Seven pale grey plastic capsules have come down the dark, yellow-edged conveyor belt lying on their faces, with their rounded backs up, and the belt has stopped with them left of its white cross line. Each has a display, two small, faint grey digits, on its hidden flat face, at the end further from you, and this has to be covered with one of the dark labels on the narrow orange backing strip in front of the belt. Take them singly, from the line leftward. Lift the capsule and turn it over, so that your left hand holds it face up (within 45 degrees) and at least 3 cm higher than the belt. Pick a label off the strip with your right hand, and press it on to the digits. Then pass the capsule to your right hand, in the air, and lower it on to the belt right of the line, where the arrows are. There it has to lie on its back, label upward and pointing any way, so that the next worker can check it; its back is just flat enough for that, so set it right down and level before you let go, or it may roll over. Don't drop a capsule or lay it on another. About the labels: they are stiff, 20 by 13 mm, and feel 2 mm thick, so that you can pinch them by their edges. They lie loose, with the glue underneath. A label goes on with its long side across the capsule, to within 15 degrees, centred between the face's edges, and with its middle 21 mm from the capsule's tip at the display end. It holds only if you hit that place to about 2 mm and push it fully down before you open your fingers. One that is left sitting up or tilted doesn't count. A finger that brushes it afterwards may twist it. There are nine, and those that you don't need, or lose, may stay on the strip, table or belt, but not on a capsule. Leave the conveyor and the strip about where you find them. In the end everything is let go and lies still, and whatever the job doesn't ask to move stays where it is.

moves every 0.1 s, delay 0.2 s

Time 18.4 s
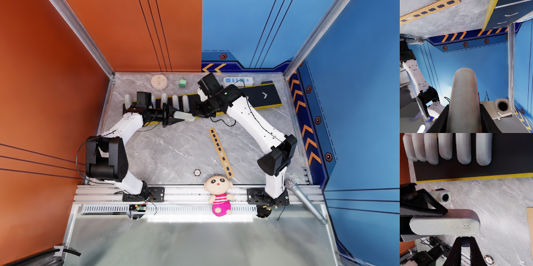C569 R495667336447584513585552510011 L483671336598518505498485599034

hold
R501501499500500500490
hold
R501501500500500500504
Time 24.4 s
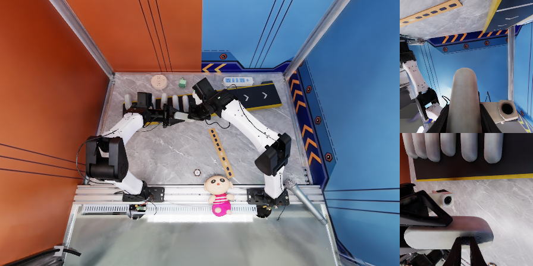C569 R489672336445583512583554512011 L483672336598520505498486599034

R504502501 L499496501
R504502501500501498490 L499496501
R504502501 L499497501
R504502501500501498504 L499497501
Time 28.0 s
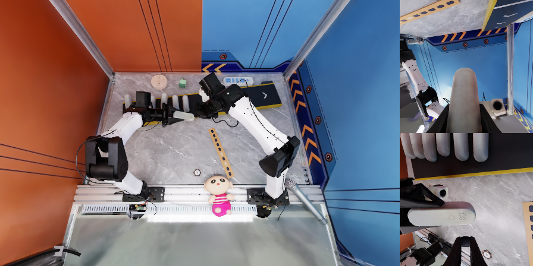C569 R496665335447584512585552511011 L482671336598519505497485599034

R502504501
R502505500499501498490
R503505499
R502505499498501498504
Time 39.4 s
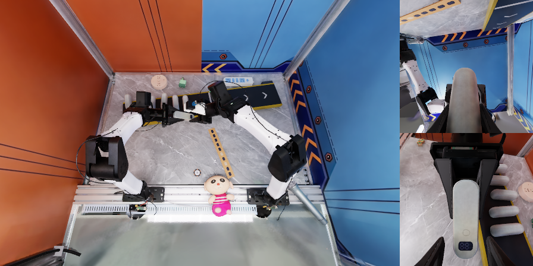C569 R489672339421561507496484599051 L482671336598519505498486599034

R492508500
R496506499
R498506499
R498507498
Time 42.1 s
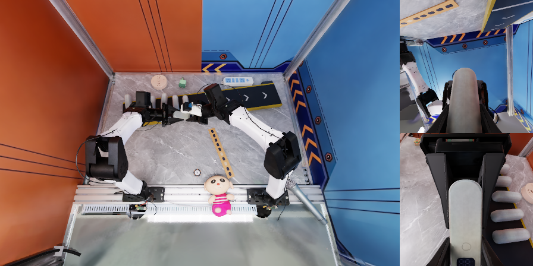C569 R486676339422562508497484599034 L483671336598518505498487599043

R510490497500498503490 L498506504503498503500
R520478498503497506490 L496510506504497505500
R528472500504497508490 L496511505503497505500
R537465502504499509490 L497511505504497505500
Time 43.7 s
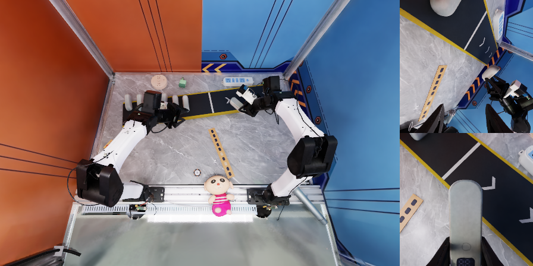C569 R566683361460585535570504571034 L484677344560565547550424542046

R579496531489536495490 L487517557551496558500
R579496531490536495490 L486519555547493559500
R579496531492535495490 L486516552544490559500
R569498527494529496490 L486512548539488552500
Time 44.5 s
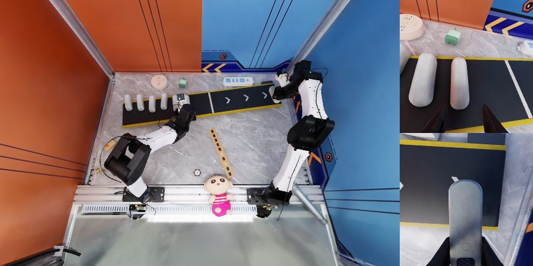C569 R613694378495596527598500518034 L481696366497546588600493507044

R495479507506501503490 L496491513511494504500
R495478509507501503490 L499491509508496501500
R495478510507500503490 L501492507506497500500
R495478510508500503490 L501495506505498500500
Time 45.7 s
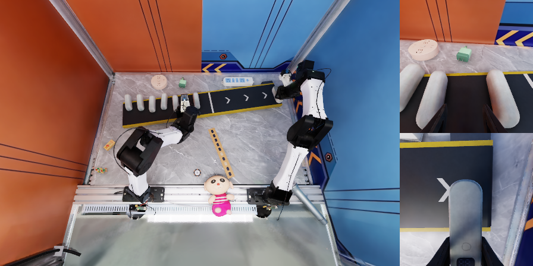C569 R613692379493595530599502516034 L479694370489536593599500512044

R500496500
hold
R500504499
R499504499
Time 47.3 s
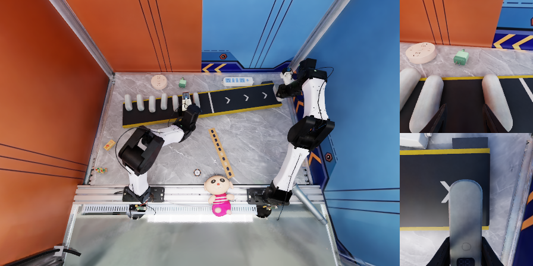C569 R613690379493595531599502516034 L487692374490534594599499511044

L519508503497497500500
L505508501497496501500
L496508498497497501500
L496507498498497501500
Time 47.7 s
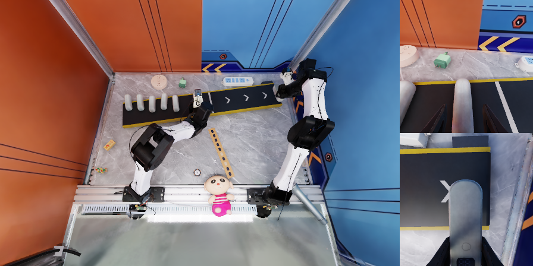C569 R613690379493595531599502516034 L496692376491535593600499510044

L497506499
L497505499
L498504500
L499502500
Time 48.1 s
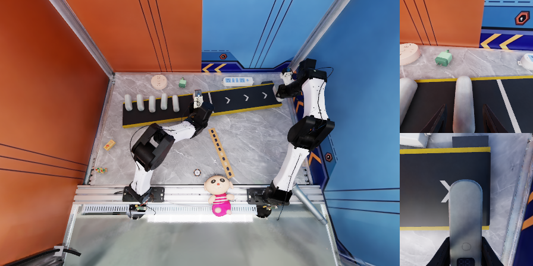C569 R613690379493595531599502516034 L495694375489536593599500512044

hold
hold
R500502499
R500503499
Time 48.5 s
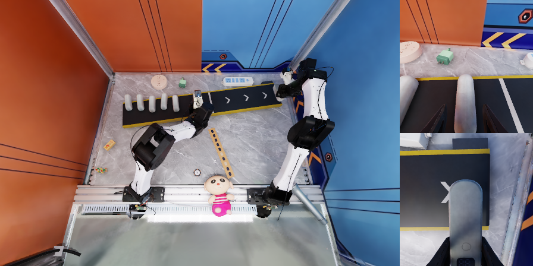C569 R613689380493595532599501516034 L495694375488536592599500513044

R500503499
R500503499
R500503499
R500504500
R499505501 L500501500
R499510505 L500504503
R498516510499499500490 L499507505
R498522514 L499515509
R498524516 L500519512
R498523513 L499522516
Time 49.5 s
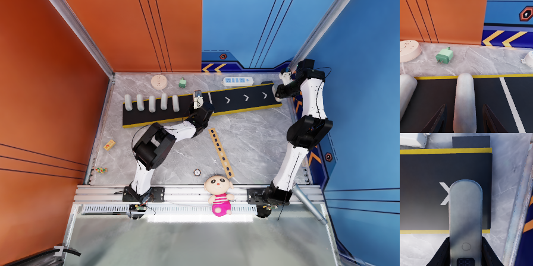C569 R612695382493595530599502517034 L495698376487537592599501513044

R500521513 L498522518
R501514510503501499490 L500515516502502498500
R502513507 L502508513502503497500
R502510503 L504500509502503497500
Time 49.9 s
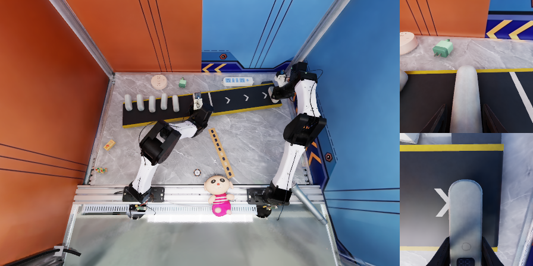C569 R611701385493595530598502517034 L493707380486538591599502515044

R501505503 L504496506502503498500
R501505500 L504497504502503498500
R500505498 L503498503501503499500
R500505498 L502498503
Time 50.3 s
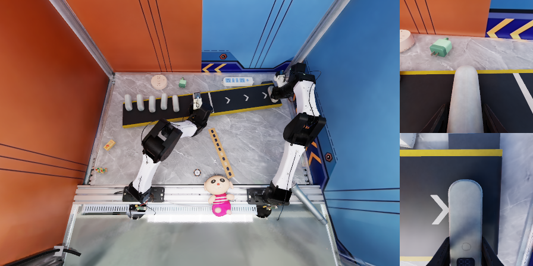C569 R611702386494595532598501517034 L494707381487537592599500514044

R500505498 L502499503
R500505497498501501514 L501499502501502499471
R500505496498501501511 L501500501501501499471
R500505496498500500510 L500500500500501500482
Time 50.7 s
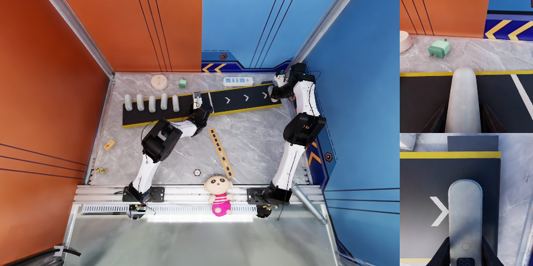C569 R611702386494594532599501517035 L494707382488537592599500513034

R500503497 L500500500500500500482
R501498501 L500500499500500500482
R501496502
R501493501 L500497499
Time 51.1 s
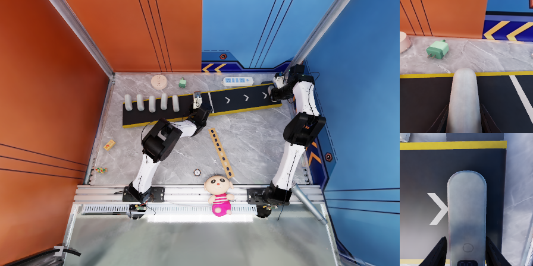C569 R611704385494595530599502516045 L494707382489536593599499512034

R501489500 L499493499
R502477495 L499479499
R502464491 L499465499
R503456488 L498452495
R503448487 L497439493500500498490
R498444480503500500500 L495433485499502488490
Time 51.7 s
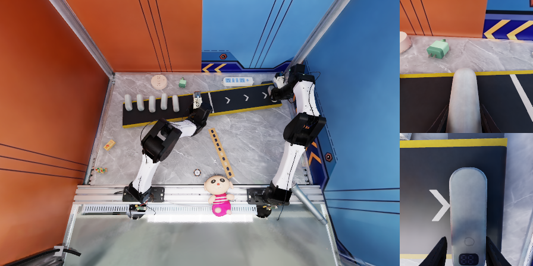C569 R611701383493596528599502516045 L494704381489539591599502511034

R492442473503500499500 L492434477496504480490
R475447455 L488443466487505467490
R462455442501499499500 L485454460479506457490
R447467437500498499500 L486464454471505449490
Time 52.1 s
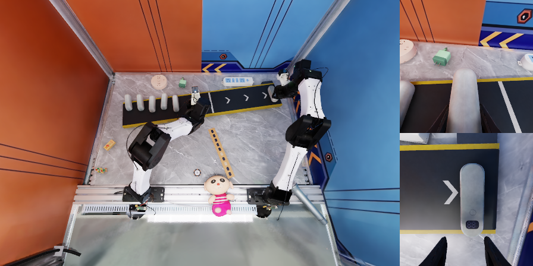C569 R609689376493596528599502516045 L492689376498544590599489508034

R440473443501497498500 L488473448465505445490
R439485444499497498500 L492481442458504442490
R442494442497497497500 L495486437453503441490
R444501441495498497480 L496488433449501441490
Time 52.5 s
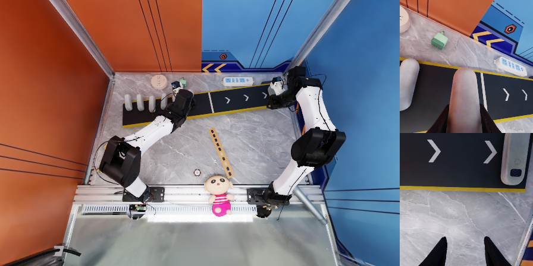C569 R589682353493597522598502522045 L485679365527560576582445515034

R444504440495499497480 L498488430446500441490
R443507440495499497488 L501487433443500442490
R443510439494500497500 L504485438441500442490
R444514440494500498500 L509482451440501443490
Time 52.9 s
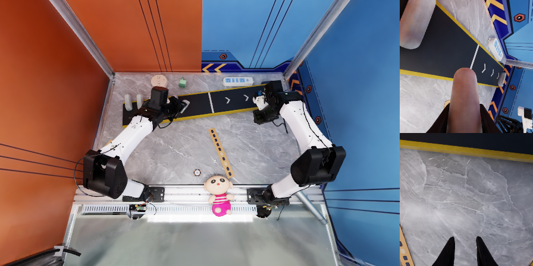C569 R566686330495599512595501530026 L479678348563564544536426557034

R446519440493501498500 L512482460438502443490
R448526441493502498500 L514484470442504448490
R448530444494502498500 L514483476446506453490
R454536452495503498500 L512478480461506464490
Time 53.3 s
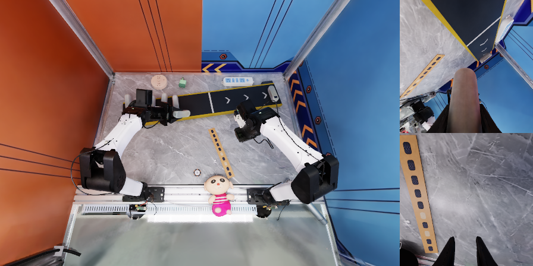C569 R549692311498600503593501537026 L480678341587545521504452588034

R460540460496504499500 L509476484474506473490
R474537476498506500500 L506477486485505482490
R485532486498506500500 L504481489490504488490
R493517496500506501500 L502487489492504491490
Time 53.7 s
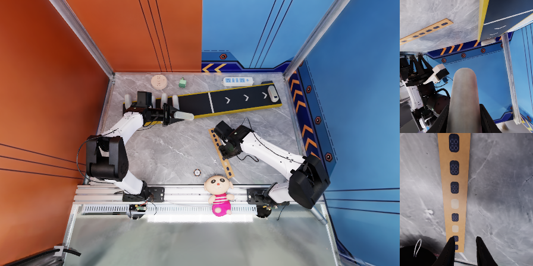C569 R535704296501600498592500540026 L482675339596526509496478598034

R496508500501504501500 L502489490493504493490
R499503500 L501490490494503494490
R501503498 L501492491494503495490
R503503496 L501494493496502496490
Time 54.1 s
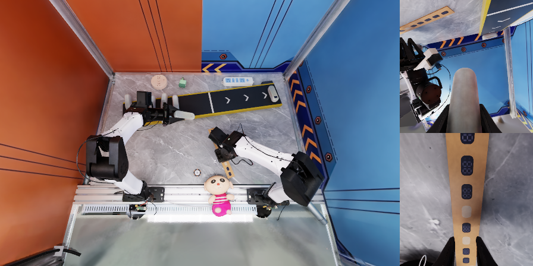C569 R533707296499600500593501536025 L483673338597521507497481598034

R503503496 L501496495497501498490
R503503496 L500497498
R502502497 L500498499
R502501498
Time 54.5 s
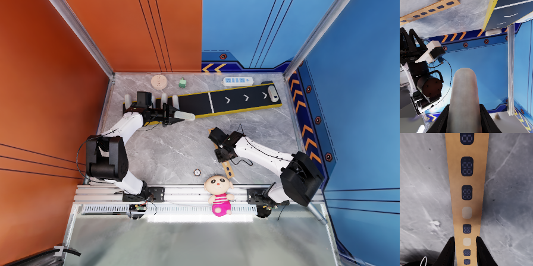C569 R533708296499600499594501535025 L483672336598518505498486599034

R501501499
hold
hold
hold
hold
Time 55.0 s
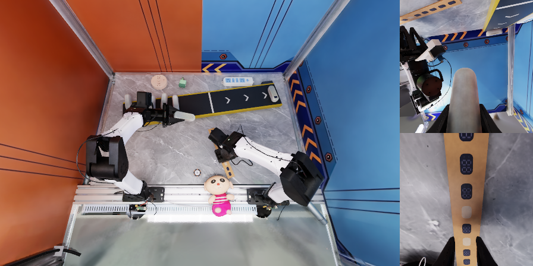C569 R533708295500600499594501535025 L483672336598518505498487599034

hold
R501502499
R501504500
R500510500
R499515501
R498514502
R497511503
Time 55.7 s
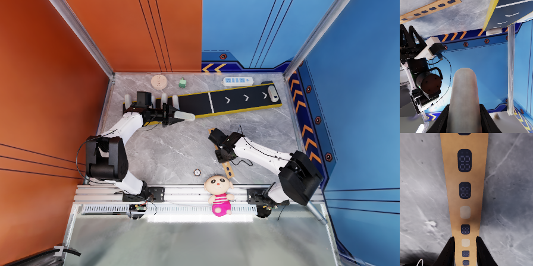C569 R534712294502600497594499535025 L483671336598518505498486599034

R495507505502500503500
R495505505502500503500
R496504504
R497504503
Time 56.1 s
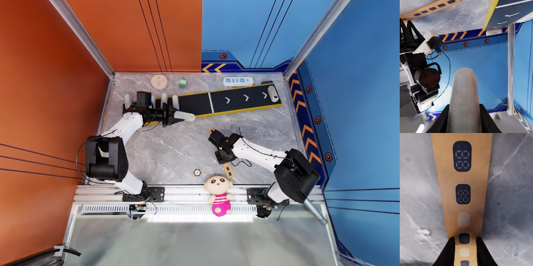C569 R534714294501600497594500535025 L483671336598518505498486599034

R498504503
R498504503
R498504503
R498504503
R498504503
R498504503
R498504503501501501492
R498504503501501501492
R499504503501501501492
R500505503
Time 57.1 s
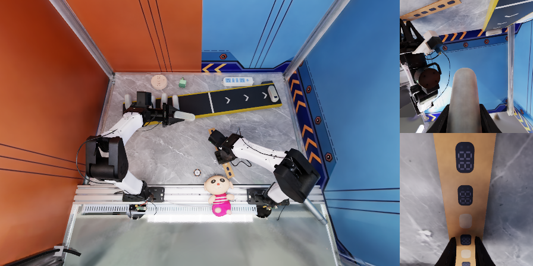C569 R533714294500600497594501535018 L483671336598519505498486599034

R500505503501500500494
R500505502
R500505502501500500495
R501505502
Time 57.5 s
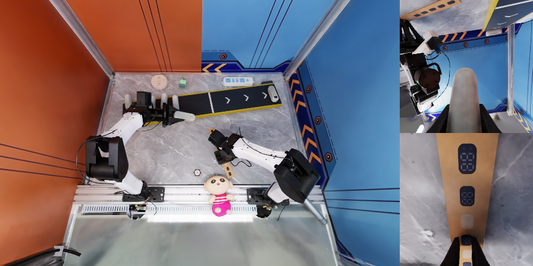C569 R533714294500600497594501535013 L483671336598519505498486599034

R501505502501500500495
R501505502501500500495
R501505502
R501505502
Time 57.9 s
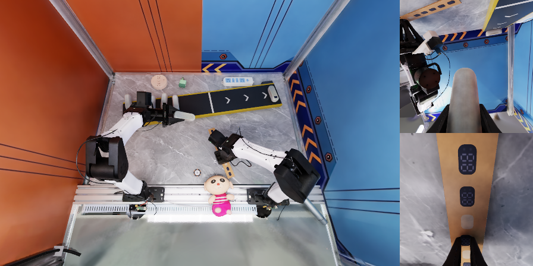C569 R533714295500600497594501535011 L483671336598519505498486599034

R501505502
R501500502
R501496502
R501485501
R502474501
R496457509501502504490
R490441517502504508490
R477426533504507516504
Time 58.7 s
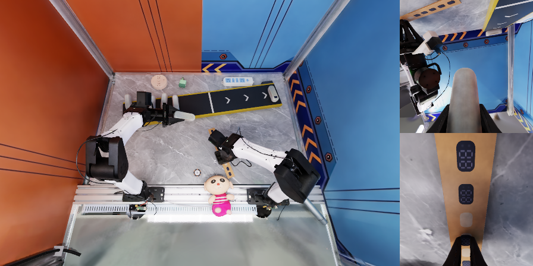C569 R534712294501600496594500535011 L483671336598519505498486599034

R473420541504510521500
R467422546503512525490
R463425547502512528490
R456434548500512529504
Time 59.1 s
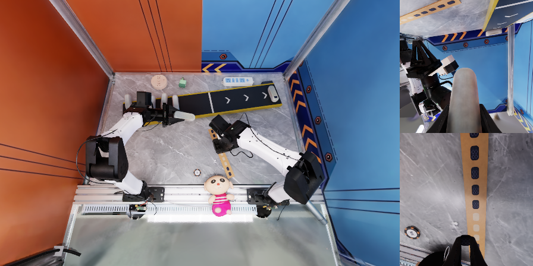C569 R523687310478597505595520525011 L483671336598519505498486599034

R451441550499512529500
R445451549499510524500
R441455549499508521490
R448473536500506514490
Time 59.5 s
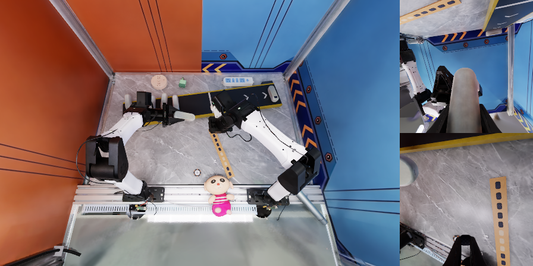C569 R510673325457590509590542515011 L483671336598519505498486599034

R458490523499504509504
R475499505498502504500
R483495502500501504490
R491488503502501504490
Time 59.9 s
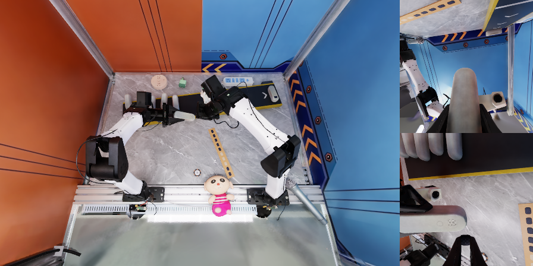C569 R497672335449586510586550509011 L483671336598519505498486599034

R494483504503500505504
R495483504504500504500
R495483504504500504490
R495484505504500504490
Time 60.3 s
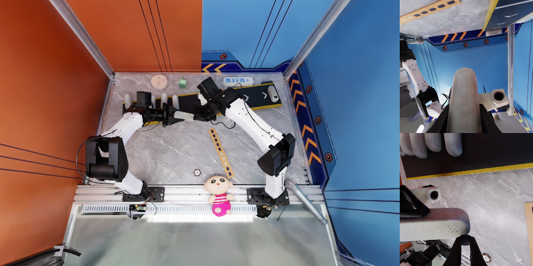C569 R496673334450586509586550508011 L483671336598519505498486599034

R495484504504500504504
R496487503503500503500
R498492501502500502490
R499494500
